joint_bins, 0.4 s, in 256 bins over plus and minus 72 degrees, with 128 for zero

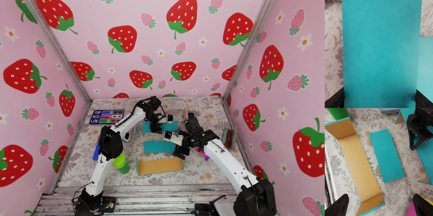R joints 27 82 67 -49 -23 -47, 268 -96 178, 19 54 -82, 97 -22 8, 96. L joints -30 139 131 -67 18 54, 435 0 97, 7 -39 -92, -100 -8 -4, 79. Camera -77 -64 900, 64 6 -76, 7 -100 -2

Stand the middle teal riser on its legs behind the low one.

136 141 144 104 151 109 255 128 127 125 130 128 128 100
